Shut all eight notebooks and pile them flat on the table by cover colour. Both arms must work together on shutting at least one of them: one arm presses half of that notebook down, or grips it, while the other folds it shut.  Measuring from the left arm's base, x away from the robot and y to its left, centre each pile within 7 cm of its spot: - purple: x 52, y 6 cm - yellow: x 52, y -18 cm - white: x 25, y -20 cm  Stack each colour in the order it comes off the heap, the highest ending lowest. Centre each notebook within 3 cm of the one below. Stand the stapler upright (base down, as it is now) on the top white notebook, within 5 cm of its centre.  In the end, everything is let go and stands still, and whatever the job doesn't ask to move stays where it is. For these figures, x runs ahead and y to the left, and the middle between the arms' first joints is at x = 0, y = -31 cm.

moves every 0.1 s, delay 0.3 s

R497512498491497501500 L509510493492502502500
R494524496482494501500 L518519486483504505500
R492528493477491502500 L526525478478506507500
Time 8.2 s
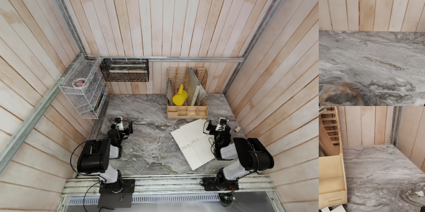C551 R605691373526511596596495474094 L441694375510518598599492491094

R491529492475490503500 L528529472474506508500
R492526491476489503500 L526530472475506508493
R491523491477490503500 L525526472476505508493
R492516491480490503500 L526512476481506508494
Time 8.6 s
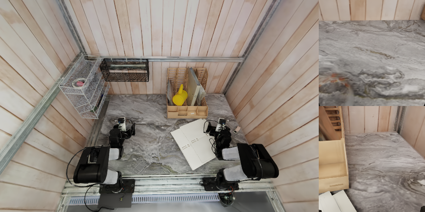C551 R605695371522524594597493479094 L447696371515529594599494486094

R492509492482489503500 L528502479484506509500
R493505492483489502500 L529500479484507510500
R492503492482489502500 L530504477482507511500
R491504491481488503495 L530503474482508512493
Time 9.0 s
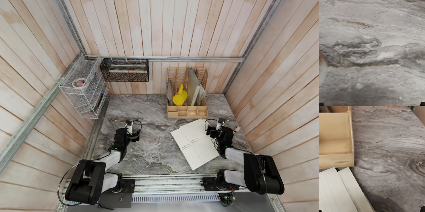C551 R603700369514543589599493488094 L458701362521549585597496478085

R492505489480488503495 L532498473483508514493
R493502487480488503500 L537488474490512519493
R492498486480488503500 L542481476496515523500
R492495487480487503500 L540483475504518529495
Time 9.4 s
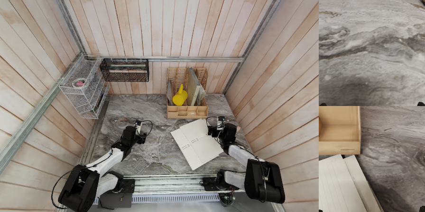C551 R603700367506557582600494497091 L471700356526562574594502465080

R492496486479487503500 L535487475511519534500
R493500484477486504500 L529495470514520537495
R492504481475486504500 L527497468515521538500
R493505479474485504495 L527497466515522537495
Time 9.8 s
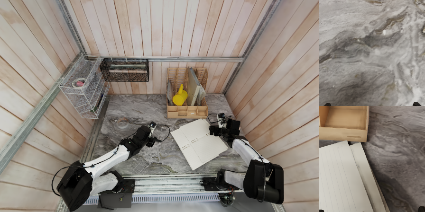C551 R603697366498570572600496507090 L489694348529568567582518445073

R492504479473485504495 L528497465515523537500
R493506476471484505495 L528498464515523537500
R493508474469483505500 L528499463515524538500
R493511470467483505500 L530499463515523536495
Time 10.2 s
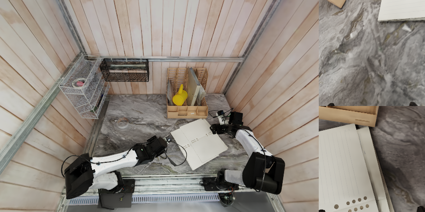C551 R603696364489583554598500519086 L503695334526569567551549429067

R493512468466482506500 L531498463515523535495
R495512468465483506495 L534502462513518527494
R497510468464483505495 L537505461511514521500
R500513487471487504494 L542519457508511514500
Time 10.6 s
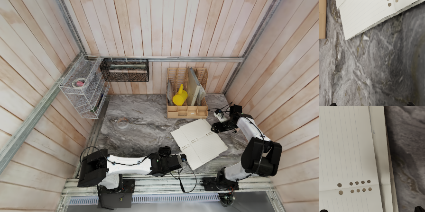C551 R603699362482594527595509531083 L517696319523569568508568428063

R502516504479490503500 L546530454505509509500
R501511504486494502500 L529523470503504505500
R498504496491496501500 L511510488503500502500
R495497487493497501500 L500495502503497499500
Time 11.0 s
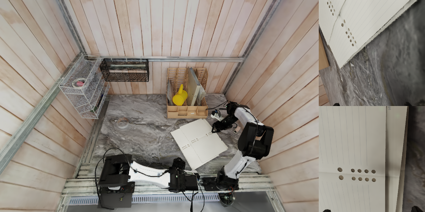C551 R604704361477597498589522539076 L533702303524569569480573434058

R495494487494497502500 L499491506503497499500
R495495489495497502500 L499491506503497499500
R495495490495497502500 L499491506503497499500
R496495492496498501500 L499492505502497499500
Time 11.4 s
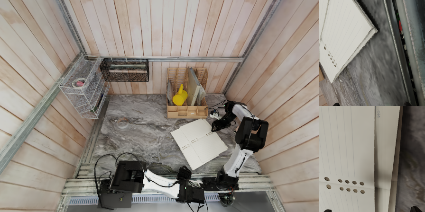C551 R605707363477597492588525540076 L538708296524570567474572435058

R497497494497499501500 L498495504
R498499496 L498497502
R499500498 L498499501
hold
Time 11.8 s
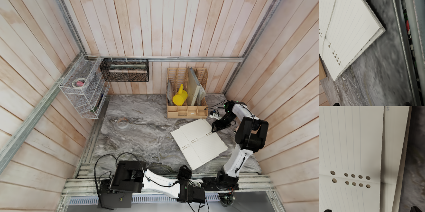C551 R604706362476596489587527541076 L539706297524568569476573436058

hold
hold
R501503502
R501506502
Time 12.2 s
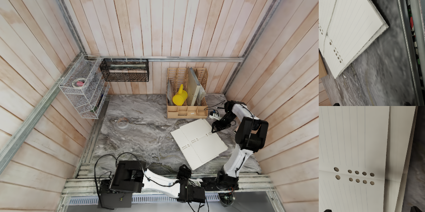C551 R604705360475596487587528540076 L538706297523568570476573436058

R502508502
R502511503
R502513503
R503515503
R503516502
R503517501
R503516500
R503516500
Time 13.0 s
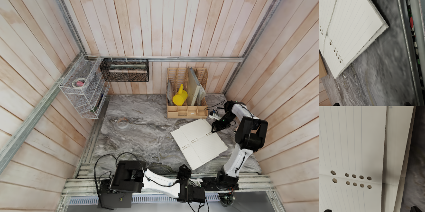C551 R604707361475596487587528541076 L538706297523568570476573436058

R503516501
R503516501
R502517500
R502517499
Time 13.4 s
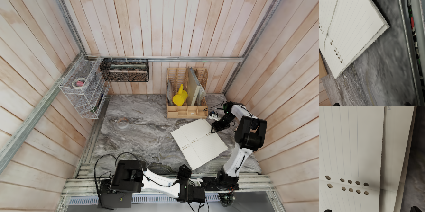C551 R604709362475596487587528541076 L538706297523568570477574436058

R502516499
R503517500
R503517500
R502517499
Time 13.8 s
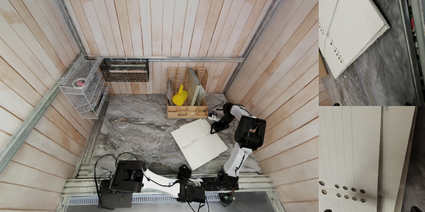C551 R604712362475596487587528541076 L538706297523568570477574436058

R502517499
R502517500
R503516500
R502517499
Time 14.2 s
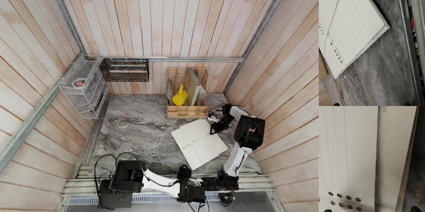C551 R604714362475596487587528541076 L538706297523568570477574436058

R502517499
R502516499
R500500500
hold
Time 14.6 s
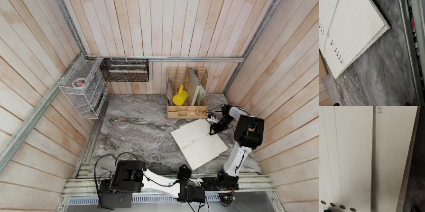C551 R604717362475596487587528541075 L538706297523568570477574436058

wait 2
R492502492500502500500
R483504484500504500500
R474506476500506500500
R469506472499508501500
R463506468497510503500
R457505462494511506500
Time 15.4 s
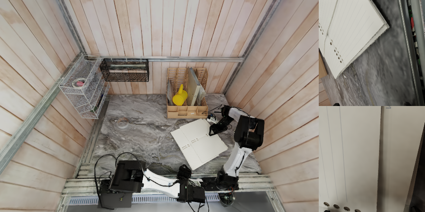C551 R603717361477597489588525541075 L538706297523568570477574436058

R453505459492511508500
R452507460493511508500
R456507465494511508500
R459509469494511508500
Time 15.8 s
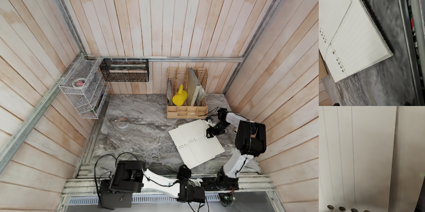C551 R597718355482598495592518536075 L538706297523568570477574436058

R462506472494510509500
R465507473495510509500
R468507474493507510500
R475505480494506509500
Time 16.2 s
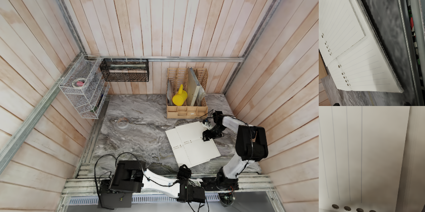C551 R589718350483598496594518530075 L538706297523568570477573436058

R473506479494506509500
R473505478494504509500
R475505479494504509500
R476504479495503509500
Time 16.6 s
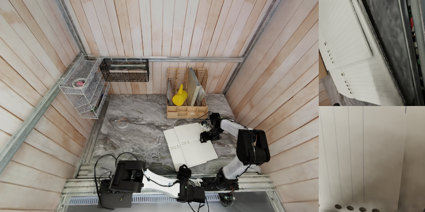C551 R585718347482598498595518524075 L538706297523568570477573436058

R476504479495503509500
R478505481495502509500
R481505483495502508500
R484503485495501508500
